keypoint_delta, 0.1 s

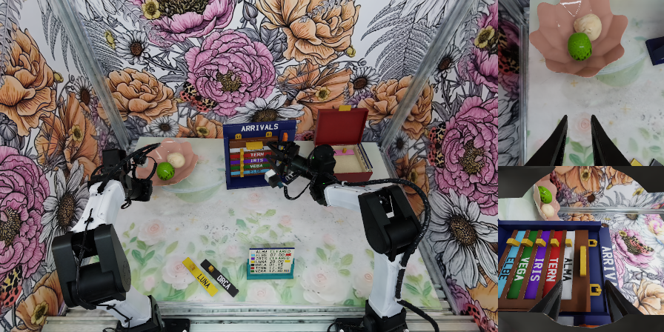R 83 661 630, -84 -1 54, -1 -100 -3, 61. L -327 744 522, 5 85 53, 99 1 -10, 29. Camera 887, 1 76 65, 100 -2 0

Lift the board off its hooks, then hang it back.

R478503511500505497500496498 L500500500504500500495500501
